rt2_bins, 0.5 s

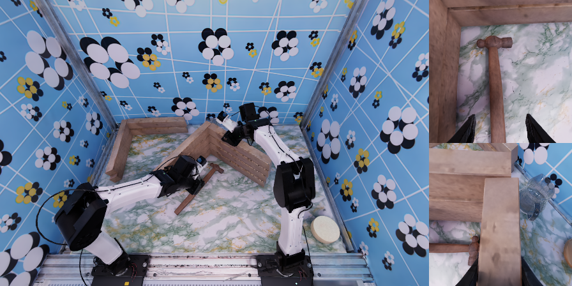R 487 -100 195, 43 54 -72, 81 -58 5, 35. L 311 28 99, 47 -39 -79, -64 -76 -1, 56. Camera -118 -59 882, 64 1 -77, 1 -100 -1

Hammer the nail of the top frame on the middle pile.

0 128 128 125 128 128 128 255 133 127 123 127 127 130 100
